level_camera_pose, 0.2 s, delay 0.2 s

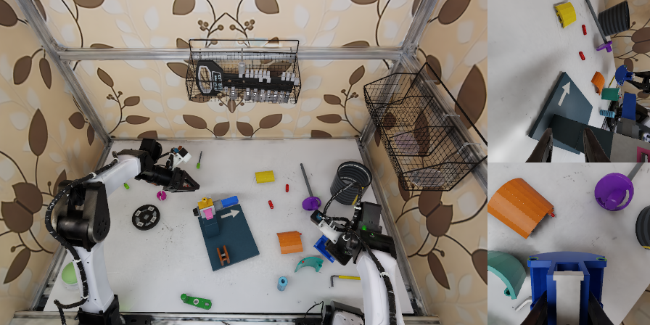R 252 785 330, -10 89 44, 69 -25 68, 32. L -184 776 521, 83 56 -1, 52 -78 -35, 28. Camera 901, -1 78 63, 100 2 0
R563696332490589544569475568032 L454694380583556499552422465028

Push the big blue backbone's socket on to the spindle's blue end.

R553689340483592536547475585000
